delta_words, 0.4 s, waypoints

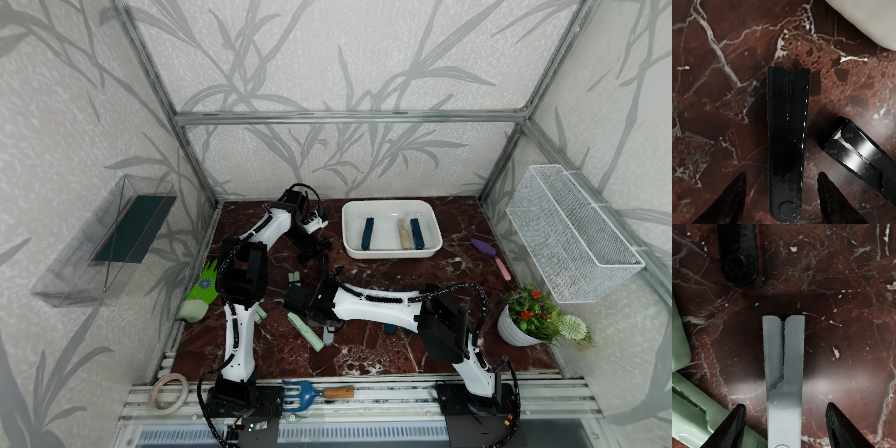R -23 818 332, 4 94 33, 100 -1 -8, 54. L -103 822 589, 25 94 21, 65 -1 -76, 51. Camera 882, -1 77 64, 100 1 0

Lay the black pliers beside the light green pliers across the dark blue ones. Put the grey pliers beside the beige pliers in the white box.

R left 2 down 45 tipaway 0 open 1 L left 1 down 46 near 6 cw 2 open 1
